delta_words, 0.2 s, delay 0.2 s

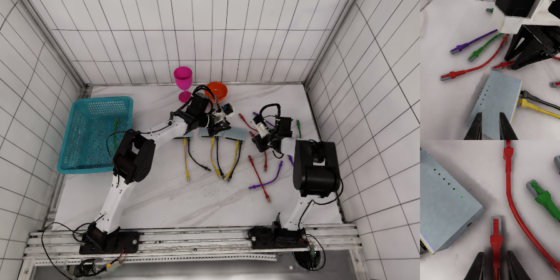R 220 902 503, -37 76 53, 83 2 55, 23. L 86 838 529, 82 55 15, 19 -1 -98, 16. Camera 915, 1 88 48, 100 -1 0

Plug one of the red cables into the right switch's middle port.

R up 1 away 1 tipaway 0 close 23 L down 1 tipaway 0 open 1
